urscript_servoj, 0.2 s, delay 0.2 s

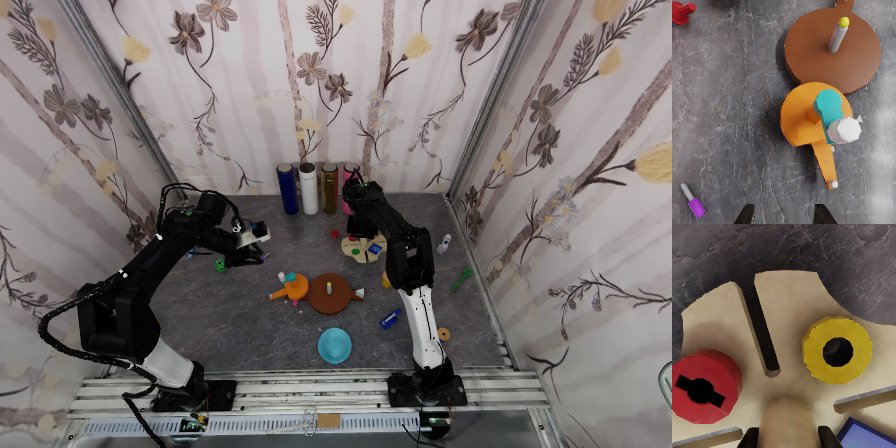R joints 19 134 124 -75 8 30, 455 -170 83, 11 -12 -99, -19 -98 9, 29. L joints -7 92 79 -61 39 65, 320 155 181, 11 -63 -77, -98 -18 0, 29. Camera -141 -59 877, 64 -1 -77, -2 -100 0
servoj([0.3300, 2.3434, 2.1598, -1.3158, 0.1482, 0.5189]) # right
rq_move(182) # right
servoj([-0.1286, 1.6102, 1.3798, -1.0726, 0.6743, 1.1320]) # left
rq_move(181) # left

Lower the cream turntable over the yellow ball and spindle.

servoj([0.3833, 2.2396, 2.2106, -1.4319, 0.0597, 0.1816]) # right
rq_move(255) # right
rq_move(180) # left
